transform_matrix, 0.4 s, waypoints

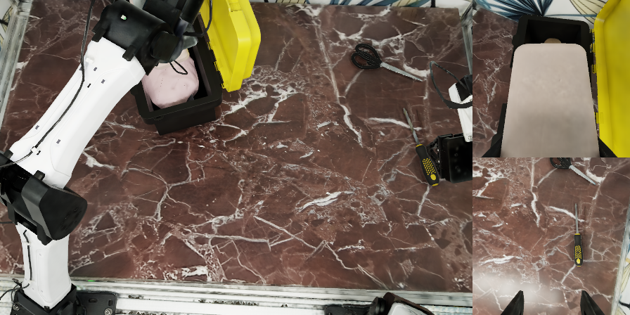R 282 -363 250, 48 11 -87, 23 -97 1, 52. L 483 129 249, 64 23 -74, 41 -91 7, 67. Camera 18 -37 891, 34 2 -94, 5 -100 -1
right matrix: 0.847 0.234 0.478 0.282 0.207 -0.972 0.109 -0.363 0.490 0.006 -0.871 0.250; gripper: 0.052
left matrix: 0.655 0.408 0.636 0.483 0.347 -0.910 0.226 0.129 0.671 0.073 -0.738 0.249; gripper: 0.067

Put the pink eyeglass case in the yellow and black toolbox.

right matrix: 0.847 0.235 0.477 0.282 0.207 -0.972 0.111 -0.363 0.490 0.004 -0.872 0.250
left matrix: 0.625 0.336 0.704 0.590 0.227 -0.942 0.247 0.170 0.747 0.006 -0.665 0.175; gripper: 0.056
